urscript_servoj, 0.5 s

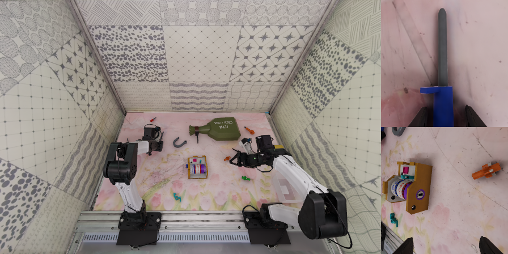R joints 6 71 47 -44 -35 7, 248 -184 125, 25 60 -76, 16 -80 -58, 68. L joints -3 107 55 -4 4 8, 430 272 15, 55 -10 -83, -20 -98 -1, 40. Camera -128 62 882, 63 0 -77, 0 -100 0
servoj([0.0973, 1.2377, 0.8149, -0.7716, -0.6092, 0.1190]) # right
rq_move(69) # right
servoj([-0.0480, 1.8692, 0.9663, -0.0666, 0.0619, 0.1464]) # left
rq_move(144) # left

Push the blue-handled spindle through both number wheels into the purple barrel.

rq_move(68) # right
servoj([-0.0480, 1.8692, 0.9690, -0.0620, 0.0602, 0.1455]) # left
rq_move(255) # left
